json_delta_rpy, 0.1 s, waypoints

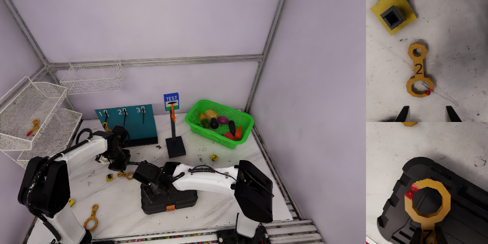R 182 34 108, 29 27 -92, 59 -81 -5, 12. L 321 191 68, 6 -5 -100, 97 -22 7, 34. Camera -126 -65 822, 69 -5 -72, -8 -100 -1

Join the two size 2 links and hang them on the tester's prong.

{"right": {"position": {"x": 0.1, "y": -0.1, "z": -0.9}, "rotation": {"roll": 0.0, "pitch": 0.0, "yaw": -0.1}, "grip": 0.00}, "left": {"position": {"x": -9.0, "y": 1.9, "z": -7.8}, "rotation": {"roll": 2.9, "pitch": 2.7, "yaw": 2.4}, "grip": 0.38}}
